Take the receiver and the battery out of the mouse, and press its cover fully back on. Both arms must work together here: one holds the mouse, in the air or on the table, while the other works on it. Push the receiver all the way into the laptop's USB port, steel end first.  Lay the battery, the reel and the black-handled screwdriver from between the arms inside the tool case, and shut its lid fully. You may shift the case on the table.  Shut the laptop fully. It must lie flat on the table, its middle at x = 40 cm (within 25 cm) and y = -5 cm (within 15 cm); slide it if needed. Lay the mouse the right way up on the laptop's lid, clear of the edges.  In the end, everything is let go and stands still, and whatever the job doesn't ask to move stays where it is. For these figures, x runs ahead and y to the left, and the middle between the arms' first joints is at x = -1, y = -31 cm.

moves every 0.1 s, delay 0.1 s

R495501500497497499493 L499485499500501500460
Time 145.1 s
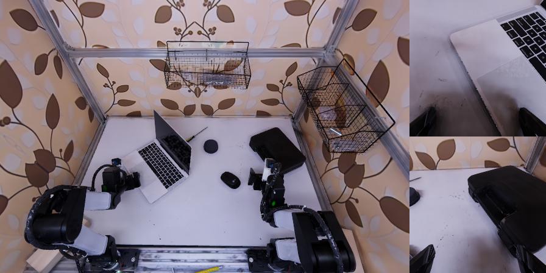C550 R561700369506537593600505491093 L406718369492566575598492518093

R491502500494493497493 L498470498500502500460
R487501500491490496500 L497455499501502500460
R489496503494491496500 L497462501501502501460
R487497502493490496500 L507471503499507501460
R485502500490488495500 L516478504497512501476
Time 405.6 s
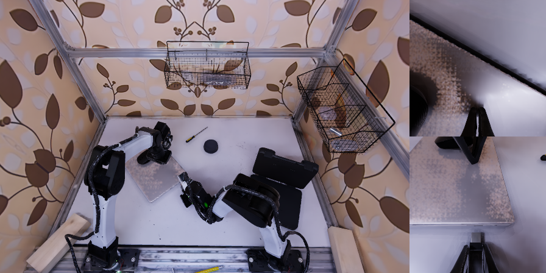C550 R471719358449552568580500560013 L446716387502599515593504463000

L501508498
R500501501 L501508498
R500502503 L501508498
R499502504 L501508498
R499502505 L501508498
R498502504 L501508498
R499502503 L501508498
R499503501 L501508498
R500503501 L501508498
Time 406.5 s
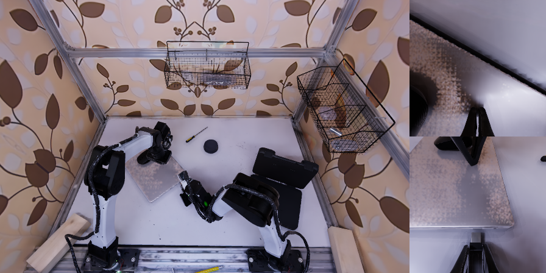C550 R471719359449552568580501560013 L446716387502599515593504463000

R500503501 L501508498
R500502501 L501508498
R500502501 L501508498
L501508498
L501508498
L501508498
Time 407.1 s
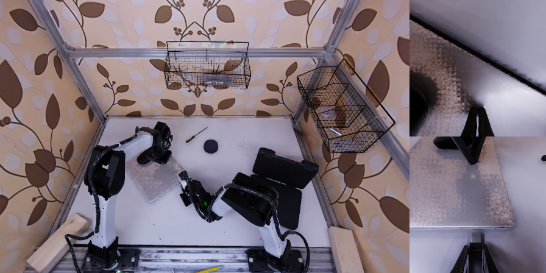C550 R470720359449552568580500560013 L446716387502599515593504463000

L501508498
L501508498
L501508498
R500501500499501499490 L501508498
R500502500499502499490 L501508498
R500502500 L501508498
R501502499 L501508498
R502502499 L501508498
R502502500 L501508498
R503502500 L501508498
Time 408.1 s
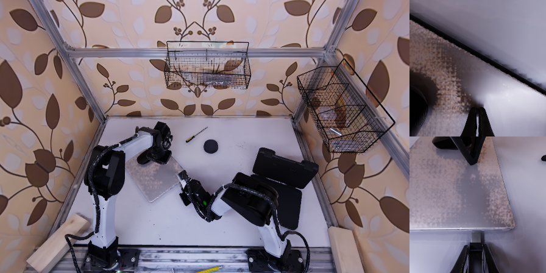C550 R470720359450553568580500559013 L446716387502599515593504463000

R502502500 L501508498
R502502499 L501508498
R502502499 L501508498
R501502499 L501508498
R501502499 L501508498
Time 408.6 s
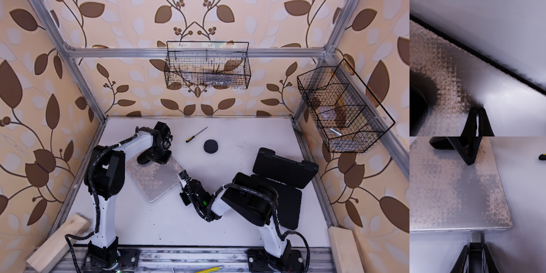C550 R471720360451553569581500558013 L446716387502599515593504463000

R501502499 L501508498
R501502499 L501508498
R501502499 L501508498
R503501497 L501508498
R505499496 L501508498
R506498494 L501508498
R508497493 L501508498
R508497493 L501508498
R505497494 L501508498
R503497496 L501508498
R502497496 L501508498
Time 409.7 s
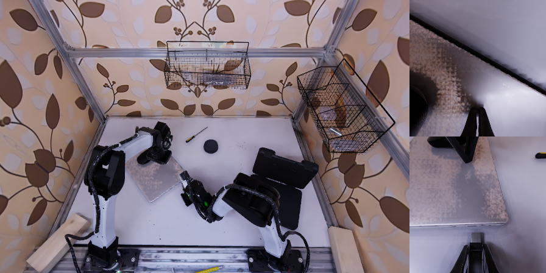C550 R472720359451553570582500557013 L446716387502599515593504463000

R502497496 L501508498
R502497496 L501508498
R502497496 L501508498
R500497498 L501508498
R498497499 L501508498
R497497500 L501508498
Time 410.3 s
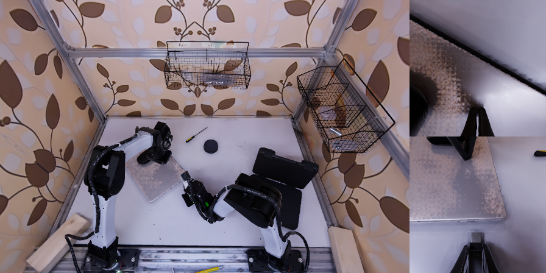C550 R474720358452554569582499557013 L446716387502599515593504463000

R497497500 L501508498
R497497500 L501508498
R497497500 L501508498
R497497500 L501508498
R497497500 L501508498
R498497500 L501508498
R498497500 L501508498
R497498501 L501508498
R496498501 L501508498
R494498502501500502490 L501508498
R493499502 L501508498
R492499503 L501508498
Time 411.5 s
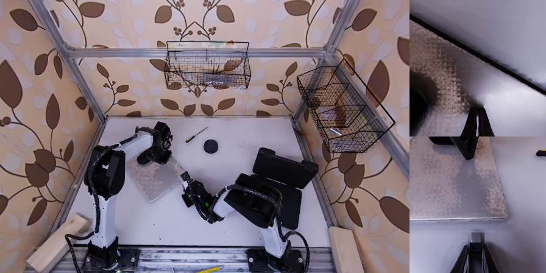C550 R473720357451554568581500558013 L446716387502599515593504463000

R492499505502501502490 L501508498
R493499506502501502490 L501508498
R495501506 L501508498
R497502506 L501508498
R497502506 L501508498
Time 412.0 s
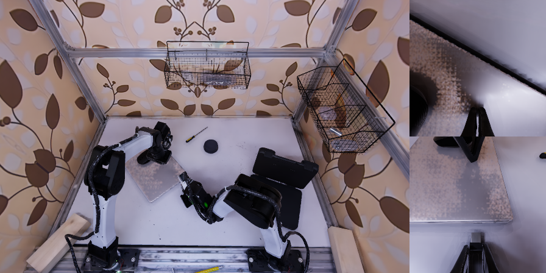C550 R472719357450554568581500559013 L446716387502599515593504463000

R497501506 L501508498
R497500505502502502490 L501508498
R499499504 L501508498
R501499503 L501508498
R501499502 L501508498
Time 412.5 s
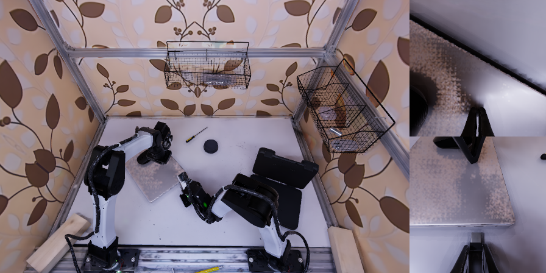C550 R471720358450552569581500559013 L446716387502599515593504463000

L501508498
L501508498
L501508498
L501508498
L501508498
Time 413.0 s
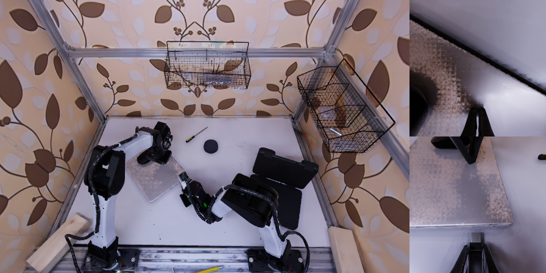C550 R471720358451552570582500558013 L446716387502599515593504463000

R499500501 L501508498
R498500502 L501508498
R498501502 L501508498
R498501503 L501508498
R499501502 L501508498
L501508498
L501508498
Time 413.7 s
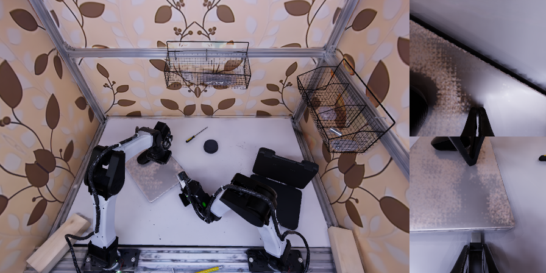C550 R470720359451552570582500558013 L446716387502599515593504463000

L501508498
L501508498
L501508498
L501508498
L501508498
L501508498
L501508498
L501508498
L501508498
L501508498
R502500498499499499490 L501508498
R504499496 L501508498
R505498495 L501508498
R507498493498499498490 L501508498
R508498493 L501508498
R507498494 L501508498
R506498495 L501508498
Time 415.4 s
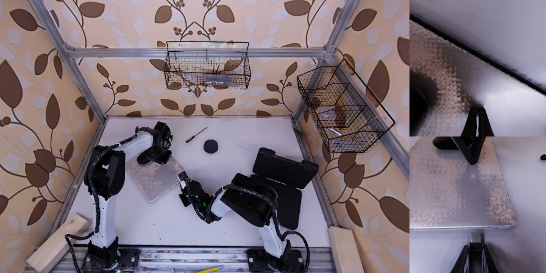C550 R470720358450552569581501558013 L446716387502599515593504463000

R506498496 L501508498
R506498496 L501508498
R506498496 L501508498
R505498497 L501508498
R502498499 L501508498
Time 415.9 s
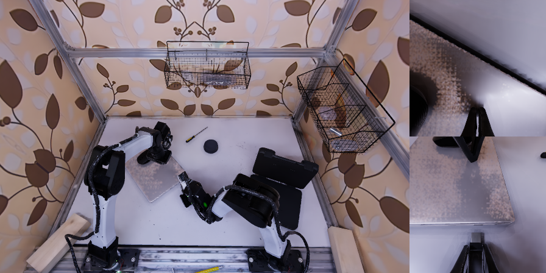C550 R471720357450554568581500559013 L446716387502599515593504463000

R501498500 L501508498
R500498500 L501508498
R500498501 L501508498
R499498501 L501508498
R499497501 L501508498
R499498501 L501508498
R499498501 L501508498
R499498501 L501508498
R499498501 L501508498
L501508498
R498498502 L501508498
R498498503 L501508498
R497498504 L501508498
R496498505501501501490 L501508498
R495498506 L501508498
R495499507 L501508498
R496501507501500501490 L501508498
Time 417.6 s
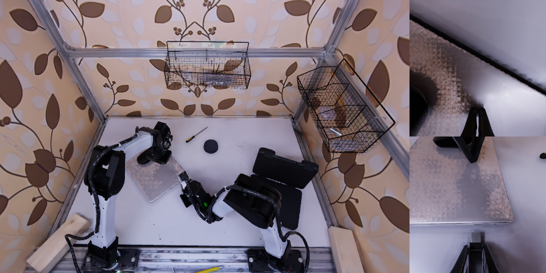C550 R471719357450554568581500559013 L446716387502599515593504463000

R497503506 L501508498
R497504506 L501508498
R496504506 L501508498
R495505507501500500490 L501508498
R496506507 L501508498
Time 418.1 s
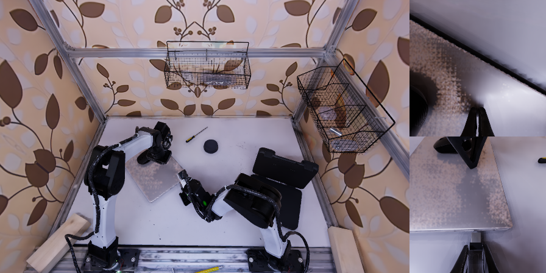C550 R470717359450552569581501558013 L446716387502599515593504463000

R497509506 L501508498
R498511505 L501508498
R498512504 L501508498
R498513503 L501508498
R498514503 L501508498
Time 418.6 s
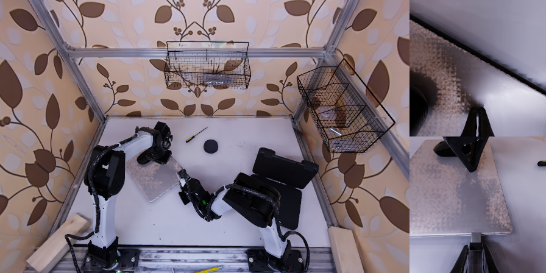C550 R469717360449551570581501558013 L446716387502599515593504463000

R498515503 L501508498
R499515503498500497490 L501508498
R500515503497500496490 L501508498
R500516502496500495490 L501508498
R500516503495500495490 L501508498
R500516503495500494490 L501508498
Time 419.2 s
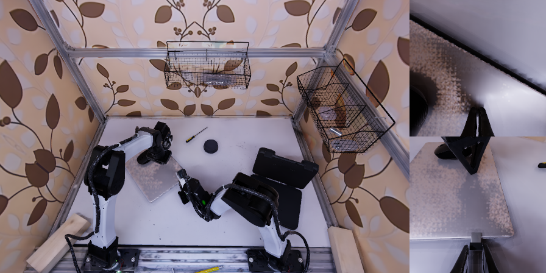C550 R469717360449550570581501558013 L446716387502599515593504463000

R500516503494500494490 L501508498
R500516503495500494490 L501508498
R500516503495500495490 L501508498
R500516503496500496490 L501508498
R500516503496500496490 L501508498
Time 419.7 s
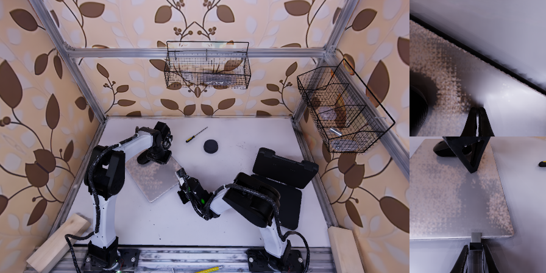C550 R469717360450552569581500558013 L446716387502599515593504463000

R500516503496500496490 L501508498
R500516503496500496490 L501508498
R500516503496500496490 L501508498
R500516503496500496490 L501508498
R500516503496500496490 L501508498
R500516503496500496490 L501508498
R500516503496500496490 L501508498
R500516504496500496490 L501508498
R500516503496500496490 L501508498
R500513502496499496490 L501508498
R500510500495499496490 L501508498
R500507498495498495490 L501508498
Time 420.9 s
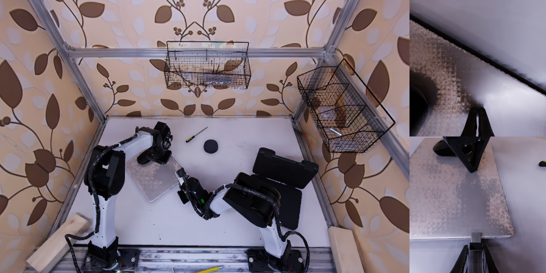C550 R469717360450553569581500558013 L446716387502599515593504463000

R500504496495498496490 L501508498
R499503497495498496490 L501508498
R499503499496498497490 L501508498
R498502501497499498490 L501508498
R498502502 L501508498
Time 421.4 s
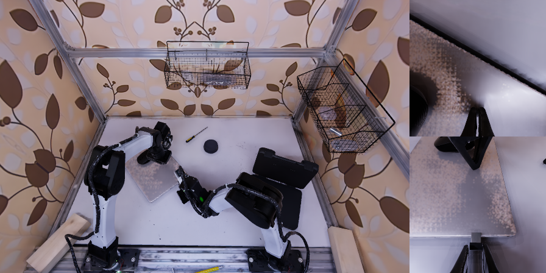C550 R468716360451557566580500560013 L446716387502599515593504463000

R499502502 L501508498
R499502502 L501508498
R498502503 L501508498
R498502504 L501508498
R498502504 L501508498
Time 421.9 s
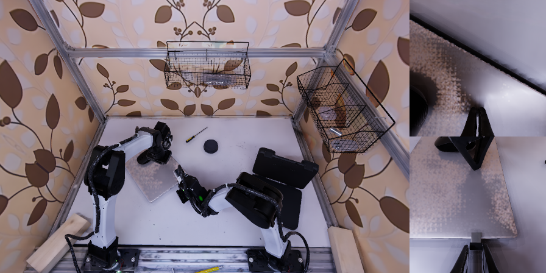C550 R468716360451557565580500560013 L446716387502599515593504463000

R498502504 L501508498
R497502504 L501508498
R497503504 L501508498
R497503504 L501508498
R497505504 L501508498
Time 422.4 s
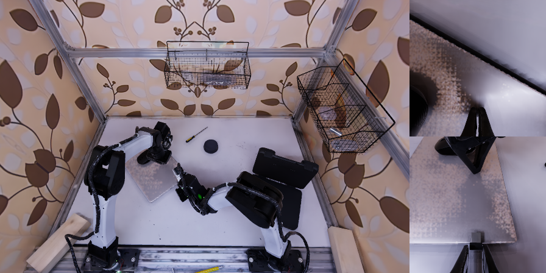C550 R467715361451557565580500560013 L446716387502599515593504463000

R497506504 L501508498
R497506504 L501508498
R499508503 L501508498
R500510502 L501508498
R500511501 L501508498
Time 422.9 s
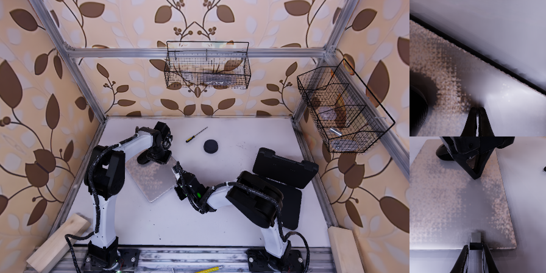C550 R466714362450556566580501560013 L446716387502599515593504463000

R500510501 L501508498
R500510501 L501508498
R500510501 L501508498
R501508500 L501508498
R500504499 L501508498
R500501500 L501508498
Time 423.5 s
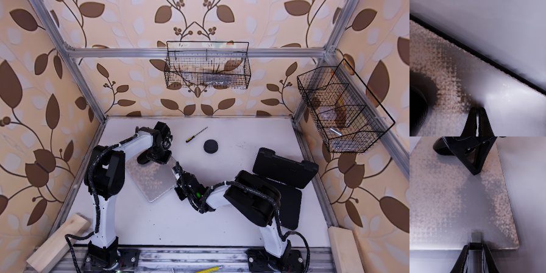C550 R466716363451558565580501560013 L446716387502599515593504463000

L501508498
L501508498
L501508498
L501508498
R502497497501499500490 L501508498
R503492495 L501508498
R508492488502499501490 L501508498
R513493480 L501508498
R518493476503500502490 L501508498
R518493477503500502490 L501508498
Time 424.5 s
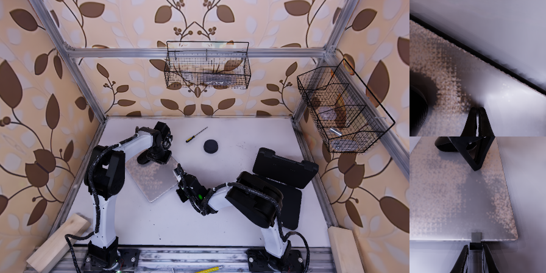C550 R468717359451558564579500561013 L446716387502599515593504463000

R511490485504501503490 L501508498
R505489492505501505490 L501508498
R501489496506501507490 L501508498
R501489497505501507490 L501508498
R500492500504501506490 L501508498
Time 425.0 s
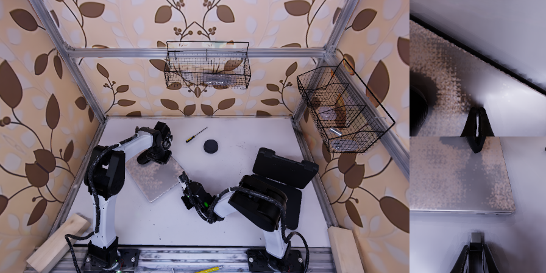C550 R473719354451559564579499561013 L446716387502599515593504463000

R498494503504501505490 L501508498
R498497504503501504490 L501508498
R499500505502501503490 L501508498
R499499506 L501508498
R497496507502500503490 L501508498
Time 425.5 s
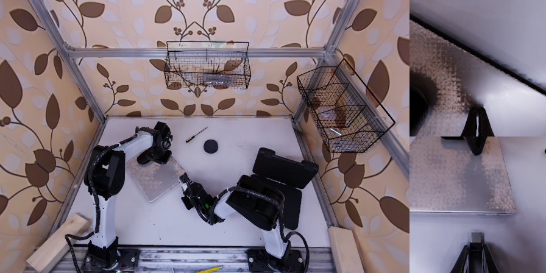C550 R472720354450556565579500561013 L446716387502599515593504463000

R497497508 L501508498
R497498508 L501508498
R498498505 L501508498
R498498502 L501508498
R499498500 L501508498
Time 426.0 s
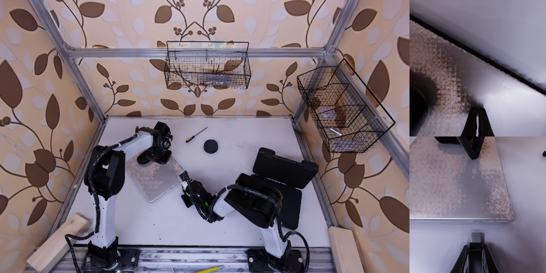C550 R472720357449555566579500561013 L446716387502599515593504463000

R499498500 L501508498
R499498500 L501508498
R499498500 L501508498
R499498500 L501508498
R499498500 L501508498
R500498501 L501508498
L501508498
L501508498
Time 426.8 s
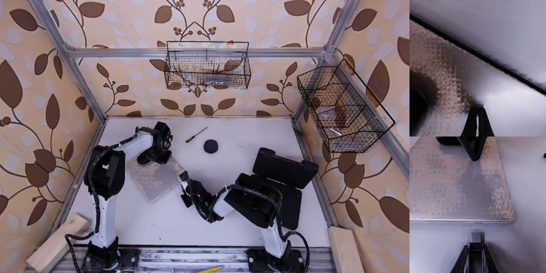C550 R471719357448554566579501561013 L446716387502599515593504463000

L501508498
L501508498
L501508498
R500501500 L501508498
R500502501 L501508498
R499502502 L501508498
R499502504 L501508498
R498501505 L501508498
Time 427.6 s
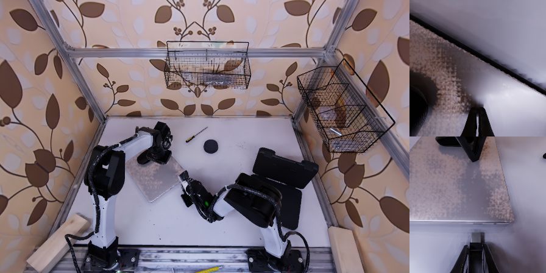C550 R472719357448554566579501561013 L446716387502599515593504463000

R497500505 L501508498
R496500504 L501508498
R497500503 L501508498
R497500503 L501508498
R498500502 L501508498
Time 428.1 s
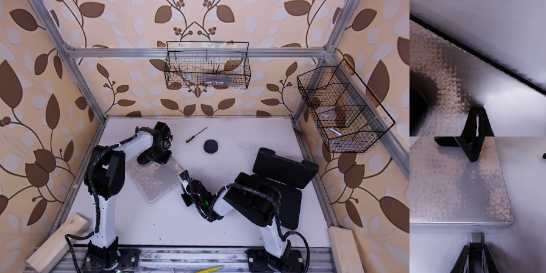C550 R471720358448554566579501561013 L446716387502599515593504463000

R498500502 L501508498
R498500502 L501508498
L501508498
L501508498
L501508498
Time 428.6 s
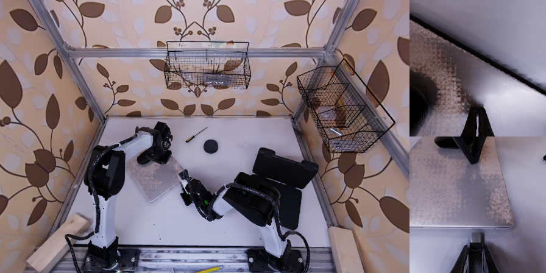C550 R471719359448553567579501561013 L446716387502599515593504463000

L501508498
L501508498
L501508498
L501508498
R500500501 L501508498
R499500501 L501508498
R498500502 L501508498
R498500503 L501508498
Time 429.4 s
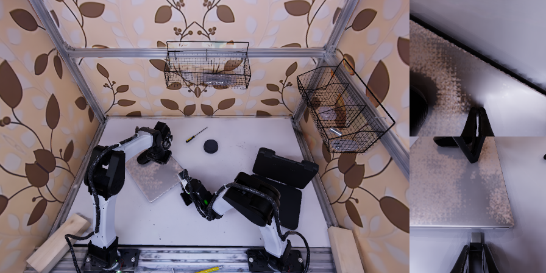C550 R471720359448554566579501561013 L446716387502599515593504463000

R498501503 L501508498
R498501503 L501508498
R498501503 L501508498
R498501502 L501508498
R498501502 L501508498
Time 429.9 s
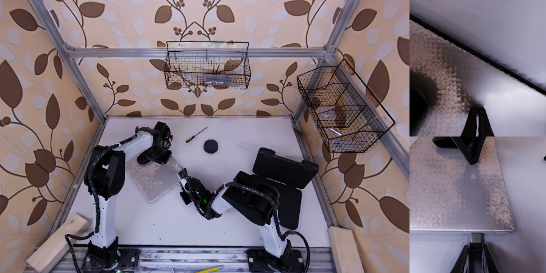C550 R470720360448554566579501561013 L446716387502599515593504463000

R498501502 L501508498
R498501502 L501508498
R498501502 L501508498
R498500502 L501508498
R498500502 L501508498
R498501502 L501508498
R498501502 L501508498
R498500502 L501508498
R498500502 L501508498
R498501502 L501508498
R498501502 L501508498
R498501502 L501508498
R498501502 L501508498
R498502502 L501508498
R498502502500500499490 L501508498
R498503502 L501508498
R498503503499500499490 L501508498
R498503503498500498490 L501508498
R498503503497500497490 L501508498
R498503502497500497490 L501508497
R500504500497500498490 L501508497
R501503499 L501508497
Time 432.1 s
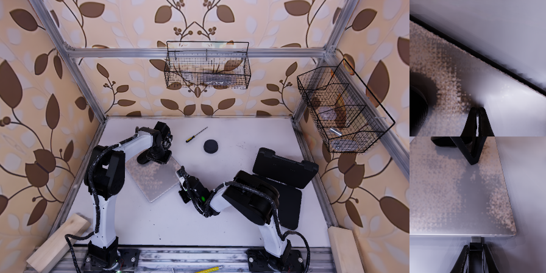C550 R469720361449556565579500561013 L446716388502599516593504463000

R501503499 L501508497
R502503499 L501508497
R502504499 L501508497
R502503499 L501508497
R502503499 L501508497
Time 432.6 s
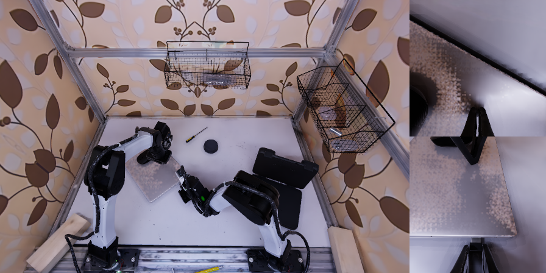C550 R469720361450556565579500561013 L446716388502599516593504463000

R502503499 L501508497
R502503499 L501508497
R502503499 L501508497
R502503499 L501508497
R502503499 L501508497
R502503499 L501508497
R502502500 L501508497
R501500500 L501508497
R501498501498500498490 L501508497
R500497501498501498490 L501508497
R499496502 L501508497
R499495503 L501508497
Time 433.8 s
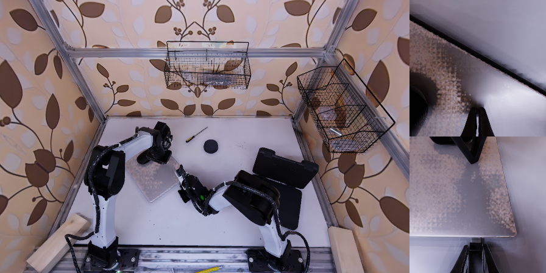C550 R469720361451558565579499561013 L446716388502599516593504463000

R498494504 L501508497
R497494504 L501508497
R496493505501500502490 L501508497
R496492506502500503490 L501508497
R495491507502501503490 L501508497
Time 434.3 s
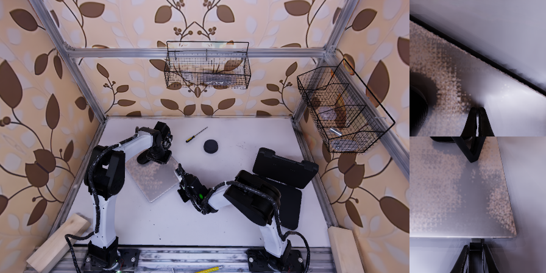C550 R469719362452560564579499561013 L446716388502599516593504463000

R494490507502501503490 L501508497
R494489508502501504490 L501508497
R493488509503501504490 L501508497
R492487510503501505490 L501508497
R492486511504501505490 L501508497
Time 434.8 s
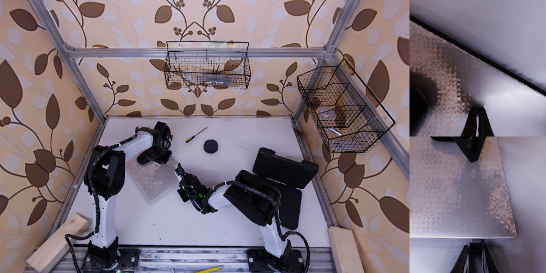C550 R469719362452561564579498561013 L446716388502599516593504463000

R492486510504501505490 L501508497
R492486510504501505490 L501508497
R492487510504500505490 L501508497
R492487510504500506490 L501508497
R492487509504501506490 L501508497
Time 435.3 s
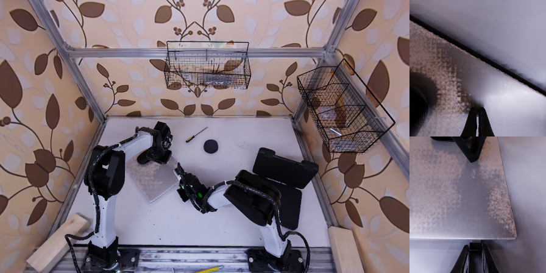C550 R469719362453561563579498561013 L446716388502599516593504463000

R492487509504501506490 L501508497
R492487509504501505490 L501508497
R492487509504501505490 L501508497
R493487509504501505490 L501508497
R493487508504501505490 L501508497
R493487508504501505490 L501508497
